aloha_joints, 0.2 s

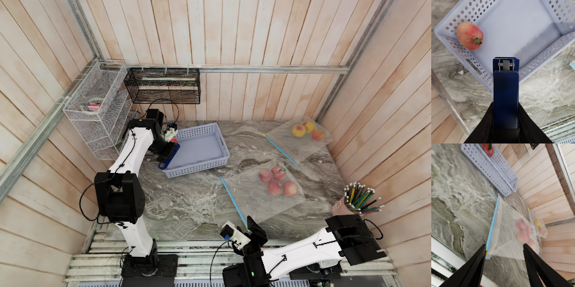R joints 101 95 55 -63 66 53, 105 -44 143, 91 8 -41, 37 -61 70, 59. L joints -2 105 97 -67 7 21, 400 267 180, 26 -12 -96, -41 -91 1, 32. Camera -117 72 882, 63 -2 -77, -2 -100 1
[-0.044, 1.827, 1.698, -1.176, 0.118, 0.365, 0.34, 1.769, 1.655, 0.958, -1.093, 1.150, 0.931, 0.64]

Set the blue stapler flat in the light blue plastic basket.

[-0.104, 1.961, 1.875, -1.150, 0.087, 0.289, 0.23, 1.771, 1.656, 0.945, -1.039, 1.144, 0.933, 0.65]
